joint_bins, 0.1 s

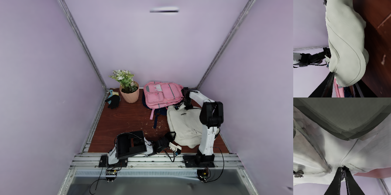R joints 4 125 102 -68 16 -98, 418 -328 54, -1 -26 -96, 98 17 -6, 7. L joints -77 118 43 59 -23 85, 171 -148 66, 58 -77 -27, -15 23 -96, 35. Camera -51 61 790, 64 1 -77, 0 -100 -1

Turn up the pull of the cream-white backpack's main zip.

124 126 133 123 119 124 0 128 128 127 129 129 128 0
